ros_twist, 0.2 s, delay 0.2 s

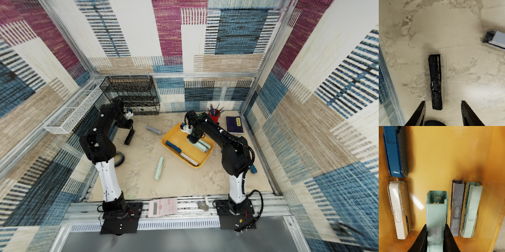R 365 -94 120, 9 14 -99, 77 -64 -2, 19. L 496 384 117, 20 7 -98, -15 -98 -10, 44. Camera -49 -65 794, 63 0 -78, -2 -100 -1

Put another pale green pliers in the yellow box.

right_twist: {linear: {x: 0.000, y: 0.000, z: 0.000}, angular: {x: 0.00, y: 0.00, z: 0.00}}
right_gripper: {position: 0.000}
left_twist: {linear: {x: -0.001, y: 0.001, z: -0.001}, angular: {x: 0.01, y: 0.02, z: -0.01}}
left_gripper: {position: 0.044}
